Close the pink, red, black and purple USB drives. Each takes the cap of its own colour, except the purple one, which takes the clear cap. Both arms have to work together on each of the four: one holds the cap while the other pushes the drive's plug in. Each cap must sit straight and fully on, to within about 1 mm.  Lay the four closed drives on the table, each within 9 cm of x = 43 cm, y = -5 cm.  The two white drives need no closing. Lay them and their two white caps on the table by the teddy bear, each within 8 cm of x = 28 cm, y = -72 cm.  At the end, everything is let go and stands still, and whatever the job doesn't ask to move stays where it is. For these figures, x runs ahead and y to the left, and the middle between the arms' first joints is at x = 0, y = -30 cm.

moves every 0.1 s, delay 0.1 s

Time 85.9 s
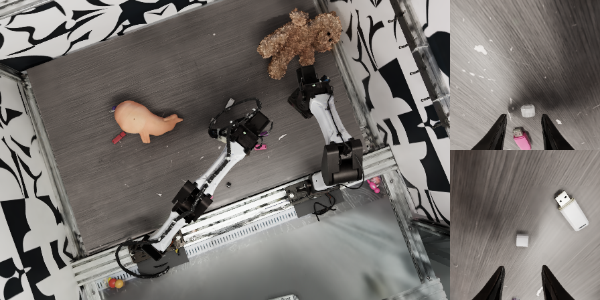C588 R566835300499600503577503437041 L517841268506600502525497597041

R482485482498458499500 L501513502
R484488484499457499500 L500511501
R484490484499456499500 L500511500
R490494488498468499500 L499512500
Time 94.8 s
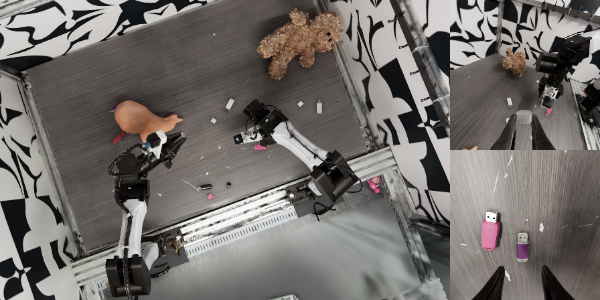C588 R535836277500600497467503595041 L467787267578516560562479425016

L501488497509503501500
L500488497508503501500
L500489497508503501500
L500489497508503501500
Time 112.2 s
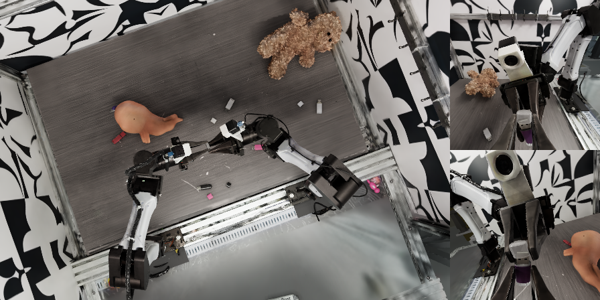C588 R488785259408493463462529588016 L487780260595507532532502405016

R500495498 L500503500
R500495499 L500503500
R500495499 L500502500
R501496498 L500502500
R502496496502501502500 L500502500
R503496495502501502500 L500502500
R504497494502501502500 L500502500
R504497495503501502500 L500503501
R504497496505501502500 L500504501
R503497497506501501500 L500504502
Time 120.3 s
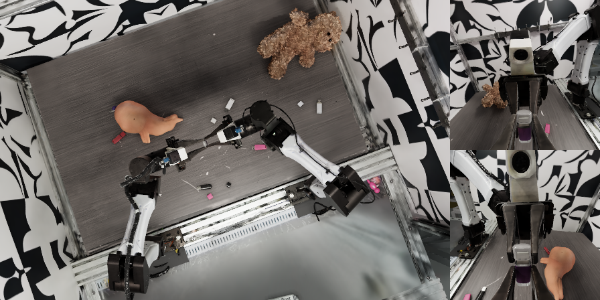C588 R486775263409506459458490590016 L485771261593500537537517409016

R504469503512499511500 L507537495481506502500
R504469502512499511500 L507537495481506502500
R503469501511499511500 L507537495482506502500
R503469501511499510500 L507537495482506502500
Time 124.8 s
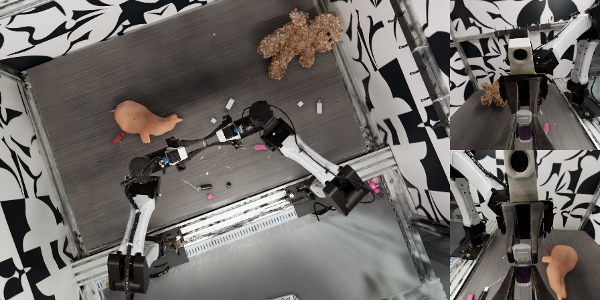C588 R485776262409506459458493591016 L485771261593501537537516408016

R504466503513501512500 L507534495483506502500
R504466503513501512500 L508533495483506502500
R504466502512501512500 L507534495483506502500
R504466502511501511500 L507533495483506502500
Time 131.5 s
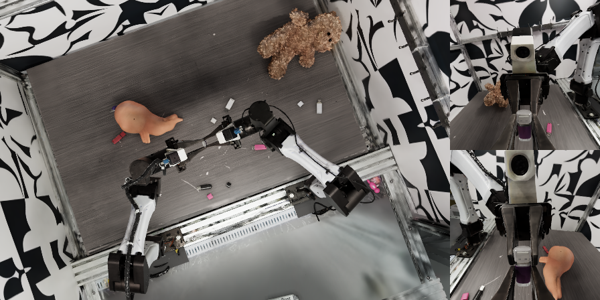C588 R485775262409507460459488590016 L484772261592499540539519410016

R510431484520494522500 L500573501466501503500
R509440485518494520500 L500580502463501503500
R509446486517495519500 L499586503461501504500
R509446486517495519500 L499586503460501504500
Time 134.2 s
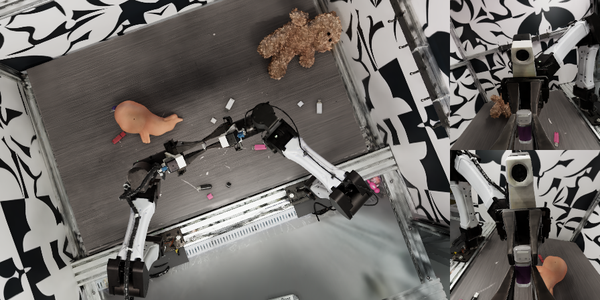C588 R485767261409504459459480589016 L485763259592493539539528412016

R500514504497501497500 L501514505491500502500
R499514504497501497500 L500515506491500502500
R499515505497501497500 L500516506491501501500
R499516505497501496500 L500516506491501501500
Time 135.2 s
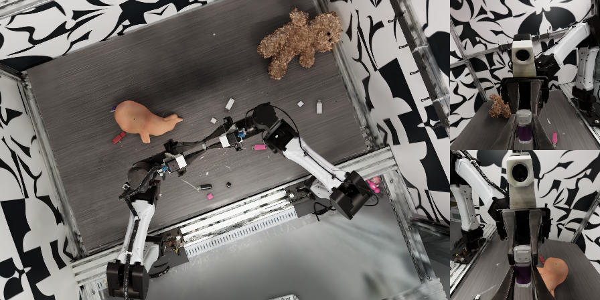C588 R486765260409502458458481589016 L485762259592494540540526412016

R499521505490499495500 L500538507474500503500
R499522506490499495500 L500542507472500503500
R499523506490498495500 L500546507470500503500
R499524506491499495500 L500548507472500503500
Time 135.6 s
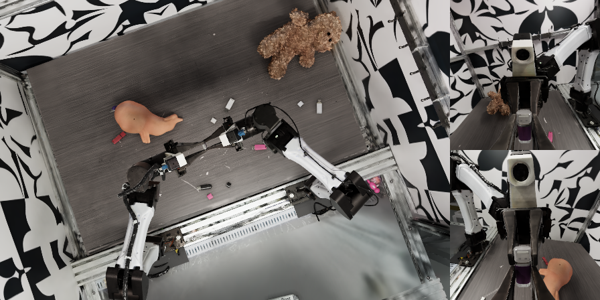C588 R486765260410501457457486589016 L485761258591497540540520411016

R499525506491499495500 L500551507471501503500
R499525506491499496500 L500553507469501503500
R499525506492499496500 L500553506470501503500
R499525506493499496500 L500551505472501503500
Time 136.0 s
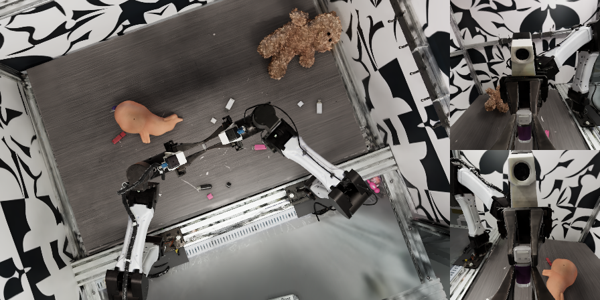C588 R486765260411500455456490589016 L485761258591499541540516410016

R499524506495500496500 L500550505474501503500
R499524507495501496500 L500550505475501503500
R499524507496501496500 L500550505476501503500
R499524507496501496500 L500550505476501503500
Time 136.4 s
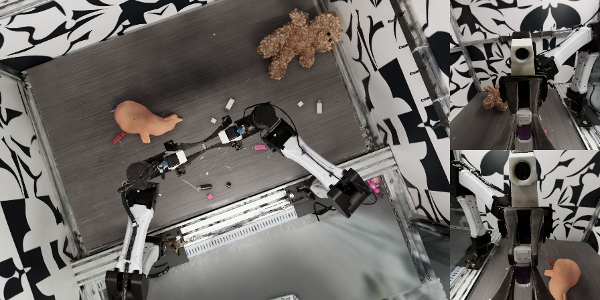C588 R486765260411499455455492589016 L485761258591500541540514410017

R499524507496501496500 L500550505476501503500
R499524507496501496500 L500549505476501503500
R499524507496501496500 L500550505476501503500
R500521506497501497500 L500550504476501503500
R501516504499501498500 L500548504477501503500
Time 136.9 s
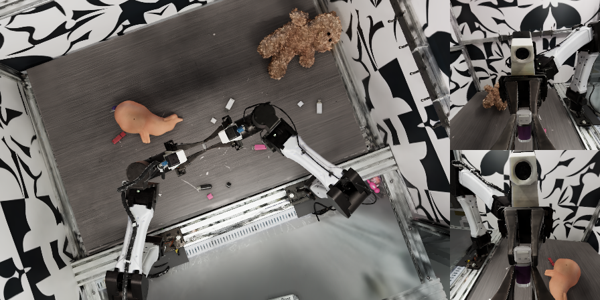C588 R486766260411499454454492589016 L485762258591501541540512409017

R501508501500500499500 L500546504478501502500
R502502501501501500500 L500544505479501502500
R503498500503501500500 L500544505479500502500
R503494499504501501500 L500544505479500502500
R504490498505501502500 L500544505479500502500
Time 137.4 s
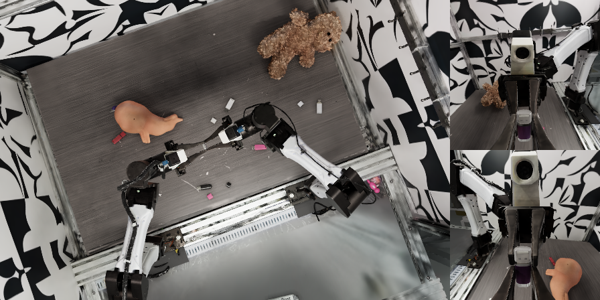C588 R486767260411500454454493588016 L485763258591502540540511409017

R505485497505501502500 L500543505479500502500
R506480496506501504500 L499543506479500502500
R506476496507500505500 L499543506479500502500
R506473496508500506500 L498543507479500502500
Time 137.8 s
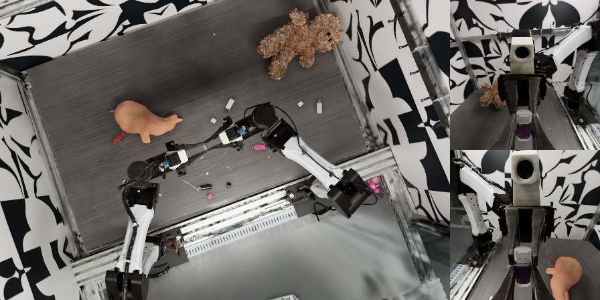C588 R486767259411501454454493588016 L486763258592502540539511409017

R507469495509500508500 L498543507479499502500
R507469494508500507500 L498544507479499502500
R507469494506500507500 L497545507478499502500
R507469495507500507500 L497546507478499502500
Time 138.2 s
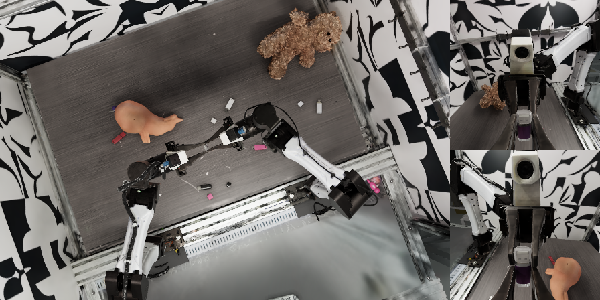C588 R487766259411501454454492588016 L486762257592502539539512409017

R507468495507500508500 L497547508478499502500
R507467495511500509500 L497547508478499502500
R507466494514500511500 L497547508478499502500
R507466494514500511500 L496547508478499503500
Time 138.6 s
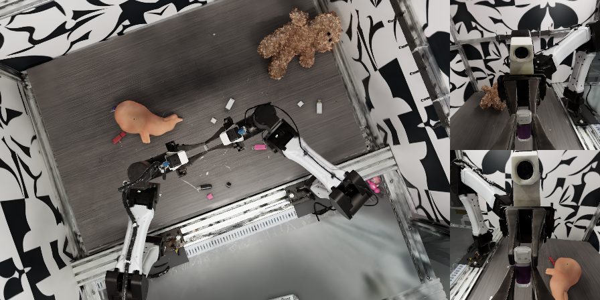C588 R487765259411501454454491588016 L486762257592501539539513409017

R508465494513500511500 L496549508477499503500
R508465494509500509500 L496549508476499503500
R508464494506500508500 L496550509476498502500
R508464494509500509500 L496550509476498502500
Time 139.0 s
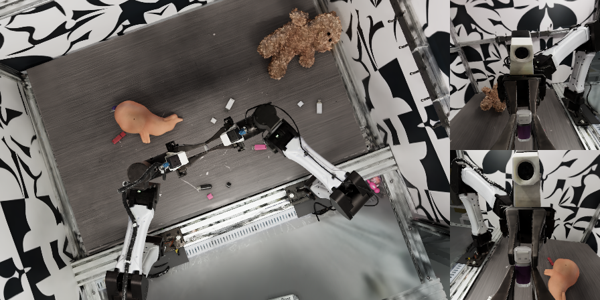C588 R487764259411501454454489588016 L486761257592501539538514409017

R508463493512500511500 L496551509475498503500
R508462494511500510500 L496551508476499503500
R508462494510500510500 L496552508475499503500
R508461494510500510500 L496553508475499503500
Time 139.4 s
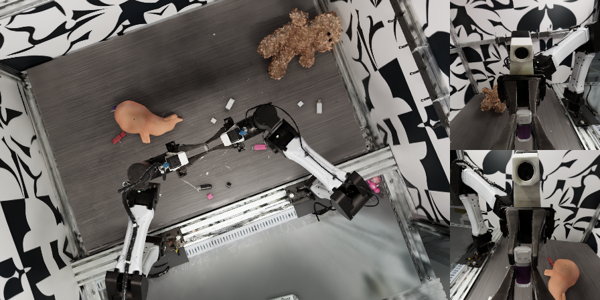C588 R487764259411501454454489588016 L486760257592500538538514409017

R508461493510500510500 L496554509475499503500
R508462493510500510500 L496554509475498503500
R508461493510500510500 L495554509475498503500
R508460493510500510500 L495555509474498503500
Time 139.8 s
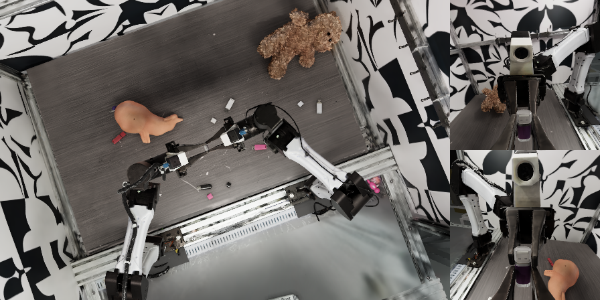C588 R487763259411501454454489588016 L486760257592500538538515409017

R508460493510500510500 L496555509474499503500
R500500500500500500500 L496556509474499503500
L496556509474499503500
L496557510474498503500
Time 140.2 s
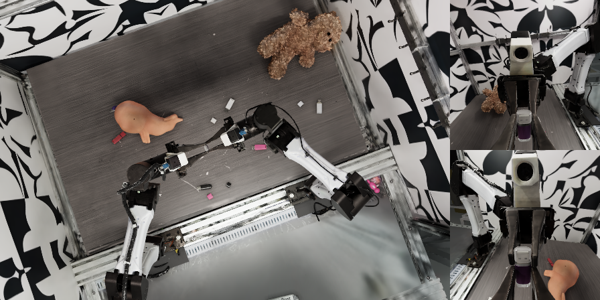C588 R487763258411501454454489588016 L486760257592500539538515409017

L495557510474498503500
L496557510474498503500
L496557509474499503500
L496556509474499503500
L496557509474499503500
L496556509474499503500
L496556509474499503500
L496556510474498503500
L495556510474498503500
R499504502498500498500 L496548508477499503500
R497510503496500495500 L497540507480499502500
R495516505493501492500 L498532506483499502500
R493521507491501490500 L499525506486499502500
R492527509489501488500 L500519506489499501500
R490531510487501485500 L501510504492500501500
R489535511485501483500 L501504503495500501500
R489539512484502482500 L502499502497501501500
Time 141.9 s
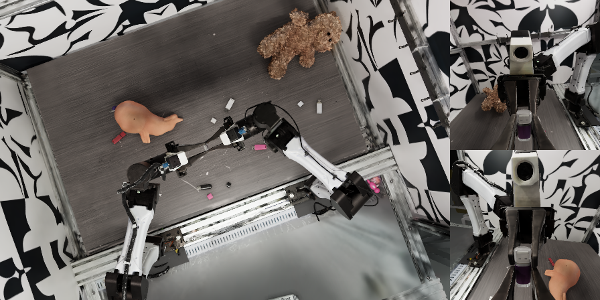C588 R487763259412501453453491588016 L486760257592500540539514409017

R489543511483503481500 L502496502499501500500
R490545511483503481500 L503497501
R490547511483503480500 L504495500500502500500
R489549511482504479500 L504493500501502500500
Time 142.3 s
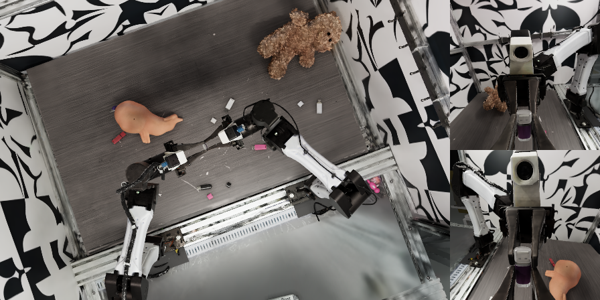C588 R486762259412502452452491587016 L485759258591500541541513410017

R489551511481504479500 L505490499502502500500
R489554512481505478500 L505488498504503500500
R488556512480505477500 L506485497505503500500
R488556512480505477500 L506484497506503500500
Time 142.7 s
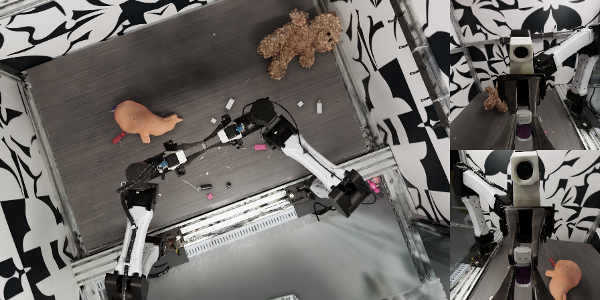C588 R486762260413502451451492587016 L485759258591501542541513410017

R489557512480505477500 L506484496505503500500
R489558511480505477500 L506485496505503500500
R489558511480505477500 L507485496506504500500
R489558511480506477500 L507485495506504500500
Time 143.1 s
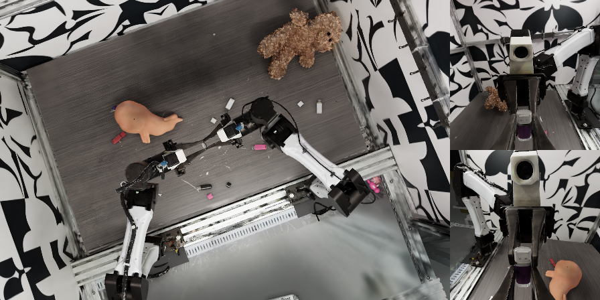C588 R486762260413502451451492587016 L485759259591501542542513410017

R489558510480506477500 L507485495506504500500
R489558510480506477500 L507485495506504500500
R489557510480505477500 L507485495506504500500
R490557510480505477500 L507485495506504500500
R490559510480505477500 L505483494506504500500
R491560511480506477500 L503481493506504500500
R492561512480506477500 L502480493506504500514
R493562512481506477500 L502479492506504500513
R493562512481506477500 L502477492507504500509
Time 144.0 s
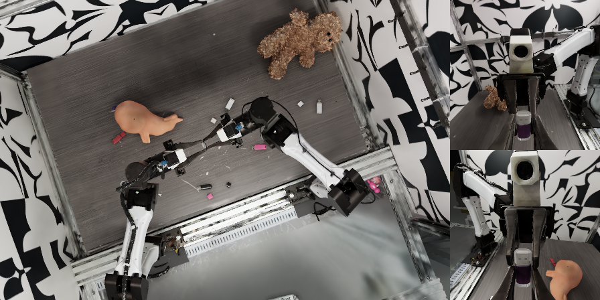C588 R486762260413502450450493587016 L485759258591502541541511410024

R493561511481506478500 L501474494508502500500
R493561511481506478500 L501473494509502500500
R493561511481506478500 L501471494509502500500
R493561511481506478500 L501472494510502499500
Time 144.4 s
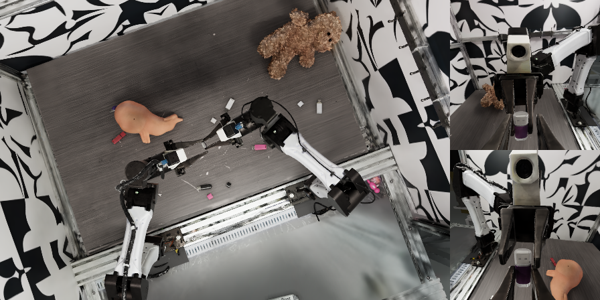C588 R486762260413502451450493587016 L485759258591503540540509409029

R493561511481506478500 L500472494511501499500
R493561511481506478500 L500472495511501499500
R493561511481506478500 L500472495511501499500
R493561511481506478500 L500472495511501499500
R493561511481506478500 L500472495511501499500
R493562511481506478500 L500472495511501499500
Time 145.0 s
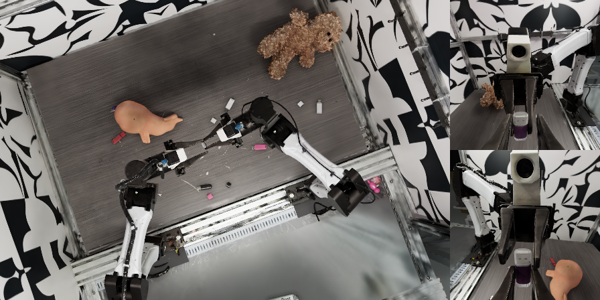C588 R485762260413502451450493587016 L485759258592503540540509409029

R494559510481505478500 L500475495510501499500
R496550508483504480500 L500481494508501499500
R498540505486504483500 L500488495506501500500
R500535503487503484500 L500493497504500500500
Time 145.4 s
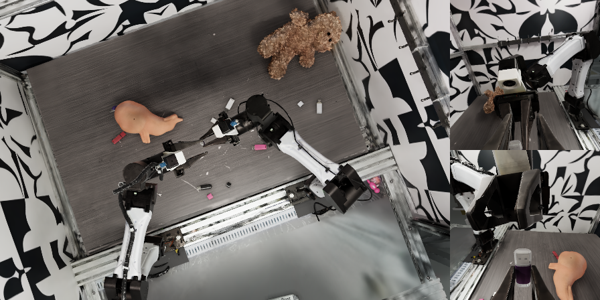C588 R484769262412505452452501588016 L485754257592500539539515409029

R500534503487503485500 L500495499
R500534503487503485500 L500496499
R500533503488503485500 L500496499
R500533503488503486500 L500496499
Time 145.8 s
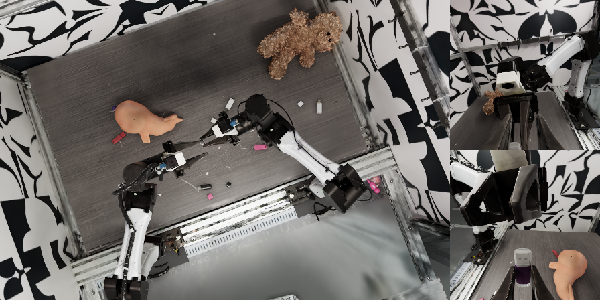C588 R484769262412505452452502588016 L486753257592500539539515409029

R500533502488503486500 L500496499
R500533502488503486500 L500496499
R500533503488503486500 L500496499
R500533502488502486500 L500497500
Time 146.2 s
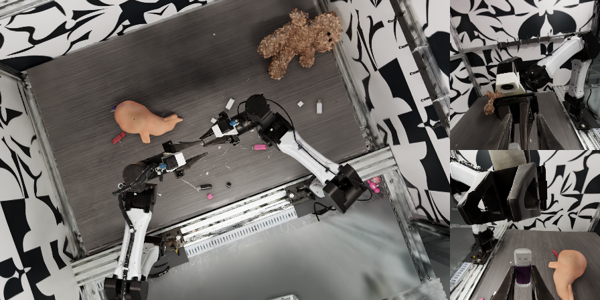C588 R484769262412506453453502588016 L485753257592500539539516409029

R500533502488502486500
R500533502488502486500
R500533502488502486500
R500533502488502486500
R500533502488502486500
R500533502488502486500
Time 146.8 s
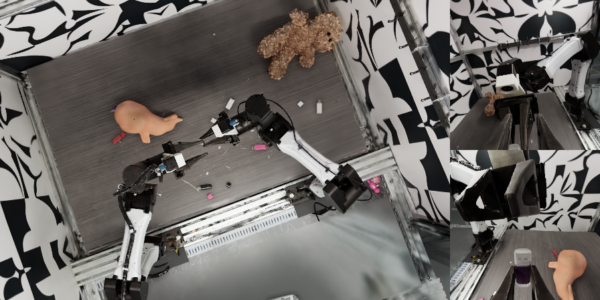C588 R484769263412506453453502588016 L485752257592499539539517409029

R501531502488502486500
R502528500489502487500
R503521499490501489500
R503517498492501491500
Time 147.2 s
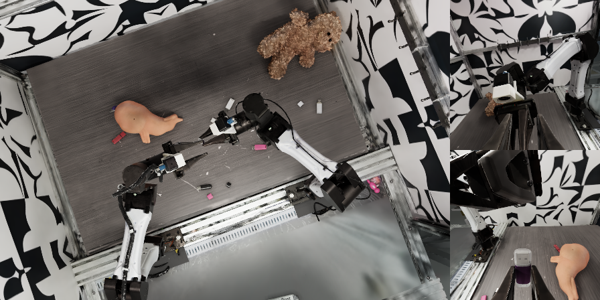C588 R483774263412508454454508589016 L485752257592499539539518409029

R503515498492501492500
R503514498493501492500
R503514498493500493500
R503512498493500493500
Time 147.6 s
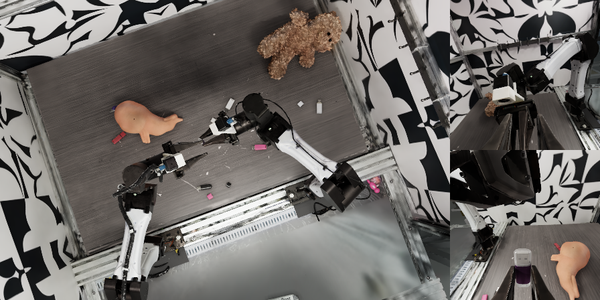C588 R483774263412509454455509589016 L485752257592499539539518409029

R503512498493500493500
R503513498493501494500
R503513498495502495500
R504513499496503498500
R505510499498504501500
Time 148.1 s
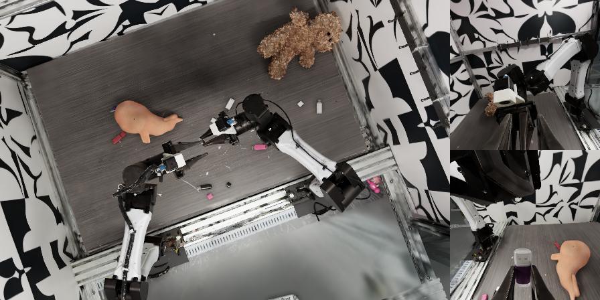C588 R483776263411509455455509589016 L486752257592499539539518409029

R506506497500505505500
R508500497501506507500
R509494496502506509500
R508489496502505508500
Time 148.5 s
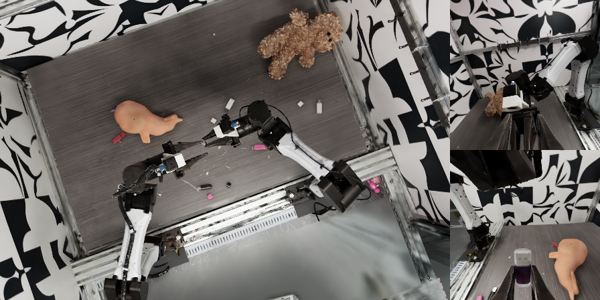C588 R485780263409505458459505591016 L486752257592499539539518409029

R506489497501504506500
R504492499500503503500
R503496499
R502500499496501498500
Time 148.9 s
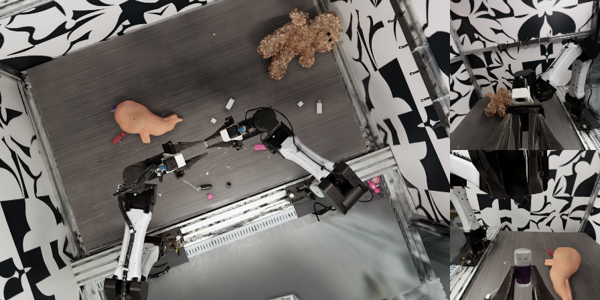C588 R487777262408498460461497592016 L486752257592499539539518409029

R502502499495501497500
R502503499495501496500
R502505499495501495500
R502505500495501495500
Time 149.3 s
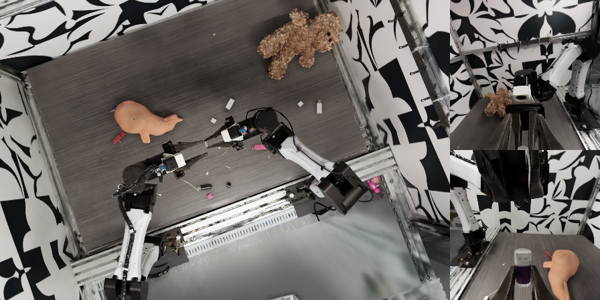C588 R487776262408497461461495592016 L486752257592499539539518409029

R502505499494501495500
R502505499494501495500
R502505500494501495500
R502505500495501495500
R502505500495501495500
R502505499495501495500
R502505500494501495500
R502505500494501495500
R502505499494501495500
R502505499495501495500
R502505499495501495500
R502505500495501495500
R501505500494501495500
R501506500494501495500
R501506500494501495500
R501506500494501495500
R501506500494501495500
R501506500495501495500
R501506500495501495500
R501506500495501495500 L495522504494503501500
R501505500495501495500 L485561509484507503500
R501505500495501495500 L480579509479508503500
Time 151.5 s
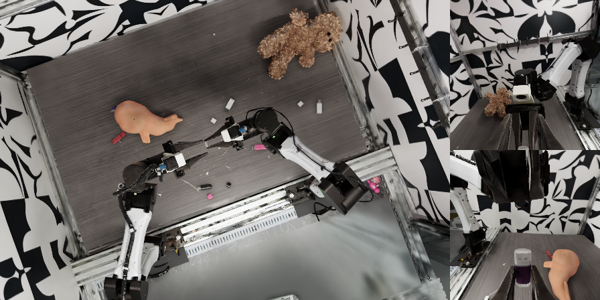C588 R487776262408497461461495592016 L485754257593500538537517409029

R501505500495501496500 L483567505481506502500
R501504500495501496500 L493535496490505500500
R501504500496501496500 L498507491499504500500
R501504500496501496500 L499502492500503500500
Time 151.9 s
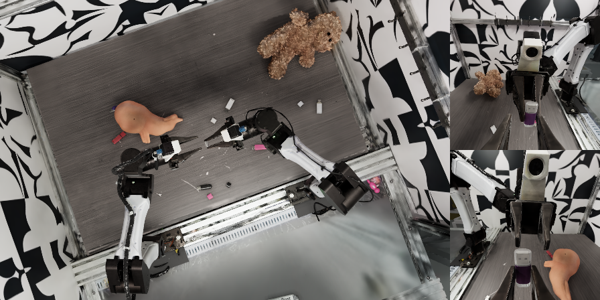C588 R487776262408497461461496592016 L480772261594507534534501406029

R501505500496501496500 L499503493
R501504500496501496500 L499503494
R501504499496501496500 L499503495
R501505499496501496500 L498503495
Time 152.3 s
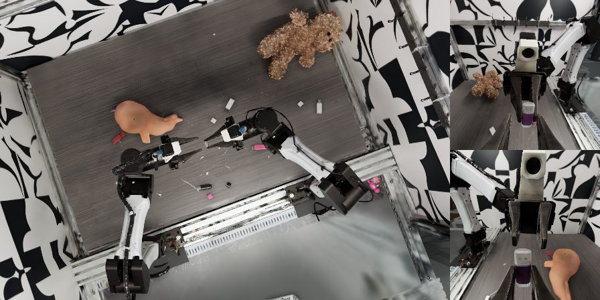C588 R487776262408497461461496592016 L481771260594507532532502405029

R501505499496501496500 L498503495
R501505500496501496500 L498503495
R501505499496501496500 L499503495
R501505499496501496500 L498503495
R502505499496501496500 L499503495
R502505499496501496500 L499503496
R501505499496500496500 L499503495
R501505499496500496500 L499503496
R501505499496501496500 L499503496
R501505500496501496500 L499503496
R501505500496500496500 L499503496
R501505499496500496500 L499503496
R501505499496500496500 L499503496
R501505499496500496500 L499502497
R501505499496500496500 L499500498
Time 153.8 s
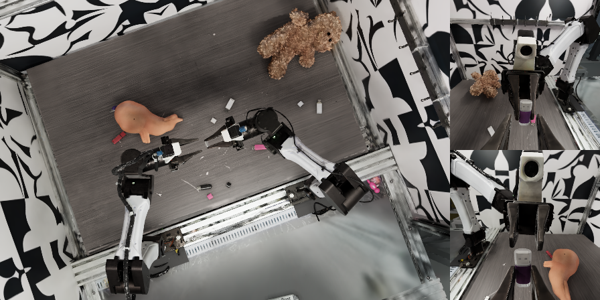C588 R487776262408497461461496592016 L481772259595507531531501405029

R501505499496500496500
R501505499496500496500
R501504499497500497500
R501503500498500498500
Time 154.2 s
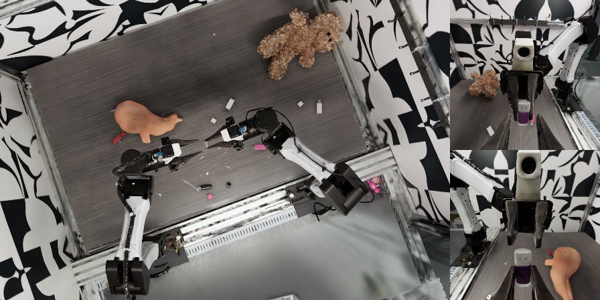C588 R487777262408498461461499592016 L481772259595508531531500405029

R500502500
hold
hold
hold
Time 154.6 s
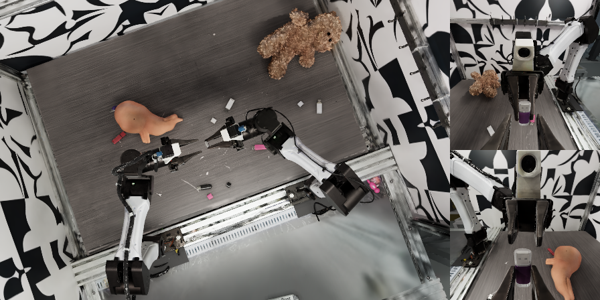C588 R487777262408499461461500592016 L480772259595508531531500405029

L505500501
L510500503
L513499504
L514499506
L513499507
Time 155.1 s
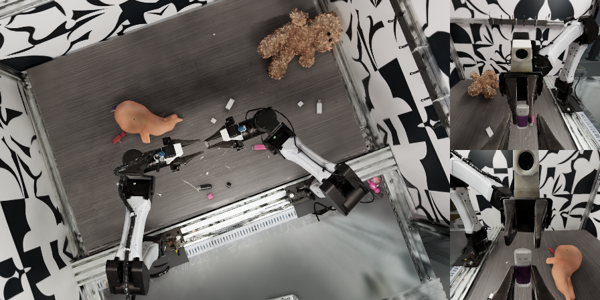C588 R487778262408499461461501592016 L482772258595508530530500405029

L511499509
L511498510
L511498511
L511498511
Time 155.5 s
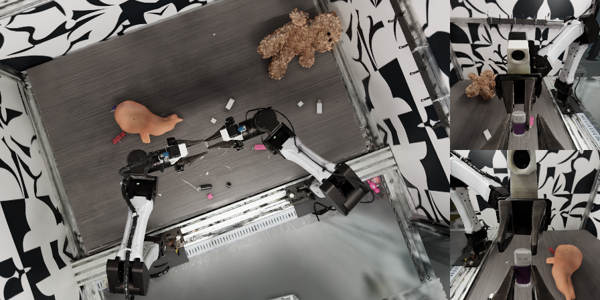C588 R487778262408499461461501592016 L485772258595508530531501405029

L510498510501499500494
L509498508501500500494
R499500498 L509498507500500499488
L509499506500501499488
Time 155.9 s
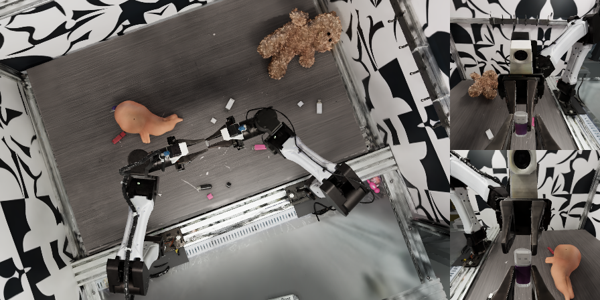C588 R487778262408499462462501592016 L485772260594508533533501406022

L509498505500502499489
L510499503500502500491
R499500498 L510499503500502500493
R499500497 L510499504500502500495
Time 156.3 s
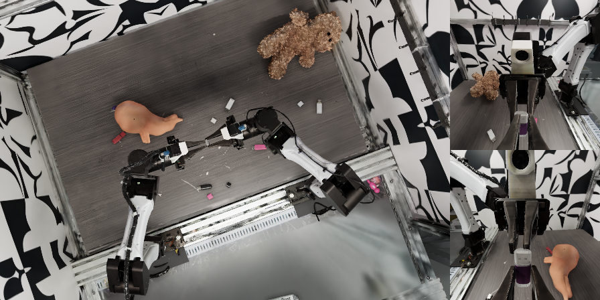C588 R487777263407499464464501593016 L485772260594508533533501406006

R500500495 L510499504
R499500496 L509499504
R499500496 L509499504
R499500496 L509499504
R499500496 L509499504
R499500496 L509499504
R499500496 L508499504
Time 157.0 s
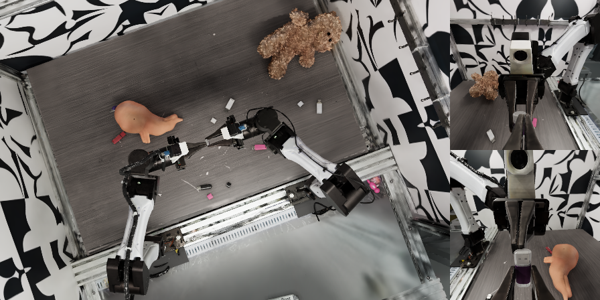C588 R487777263407499464464501593016 L485772260594508533533501406000

R499501496 L508499504
R499501496 L508499504
R499501496 L508499504
R499501496 L508499503
R499501496 L508499503
R499501496 L508499503
R499500496 L508499503
R499501496 L502499501
R499501496 L495499499
R499501496 L495499500
R499500496 L493499499499501500532
R500500497 L492499499500501500532
